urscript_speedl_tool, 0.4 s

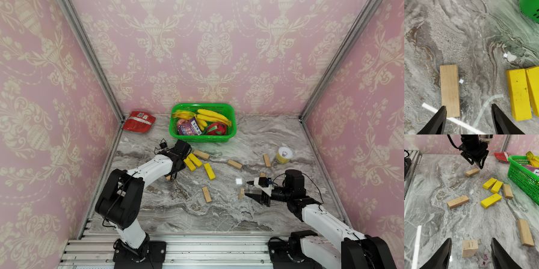R 196 776 324, -88 35 31, 29 -11 95, 50. L -149 830 461, -21 88 42, 87 -3 49, 53. Camera 897, 0 78 62, 100 0 0

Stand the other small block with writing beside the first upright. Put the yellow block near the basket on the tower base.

speedl(in_tool([0.067, -0.067, 0.053, -0.36, -0.18, 0.21]), a=5) # right
rq_move(111) # right
speedl(in_tool([-0.033, 0.085, -0.042, -0.02, -0.11, 0.06]), a=5) # left
rq_move(95) # left
